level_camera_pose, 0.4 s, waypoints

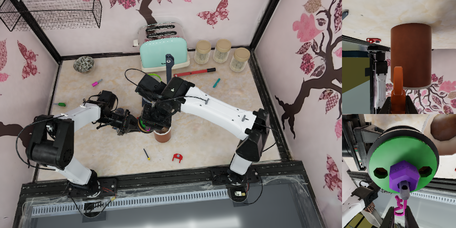R -89 681 293, -42 90 -12, 90 41 -13, 15. L -138 803 342, 90 41 -15, 16 0 99, 14. Camera 915, -1 89 45, 100 1 0
R478670323458590488590541487015 L465701335590541485516500599014

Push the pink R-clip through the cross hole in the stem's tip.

R478670324456589490590542486000 L465701335590541485516501599000
